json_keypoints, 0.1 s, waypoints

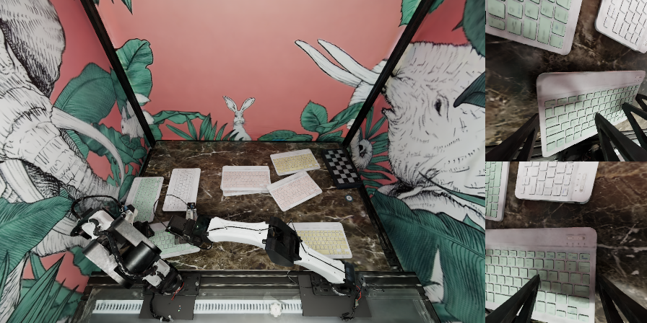R 178 268 33, 34 35 -87, 23 -93 -28, 80. L 151 445 58, 22 -23 -95, 27 -92 28, 78. Camera -132 60 869, 64 -1 -77, 0 -100 1
{"right": {"points": [137.5, 226.3, 138.2, 166.3, 314.7, 47.4, 189.5, 221.8, 19.2]}, "left": {"points": [125.4, 472.2, 172.2, 164.5, 399.6, 72.1, 138.3, 490.2, 44.4]}}

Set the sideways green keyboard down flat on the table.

{"right": {"points": [140.0, 243.4, 180.6, 172.2, 347.5, 109.8, 197.1, 261.4, 65.3]}, "left": {"points": [122.7, 463.5, 176.8, 161.3, 384.3, 81.8, 135.2, 472.2, 48.1]}}
